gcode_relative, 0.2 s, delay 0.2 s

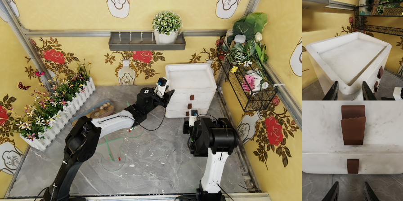R 430 -308 44, 94 5 -34, 5 -100 0, 40. L 476 -184 249, 70 -71 -6, -71 -70 -1, 35. Camera -138 -71 894, 64 -2 -76, -2 -100 1

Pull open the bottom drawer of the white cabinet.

T1 G91 G1 X3.3 Y-0.1 Z-0.5 A0.0 B0.0 C0.0 S40.4
T2 G91 G1 X0.0 Y0.0 Z0.0 A0.0 B0.0 C0.0 S34.7
